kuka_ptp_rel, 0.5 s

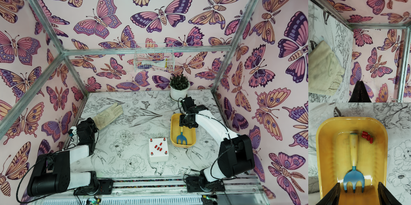R joints 16 85 65 -52 9 22, 315 -242 133, 32 -6 -95, -13 -99 1, 59. L joints 6 76 18 46 -15 -93, 360 383 152, 91 35 -23, 21 8 97, 0. Camera -134 -38 874, 65 0 -76, -2 -100 -2

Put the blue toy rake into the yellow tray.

R: PTP_REL {A1 0.01, A2 -0.06, A3 0.04, A4 -0.09, A5 0.00, A6 0.05}
R: GRIP(59.5)
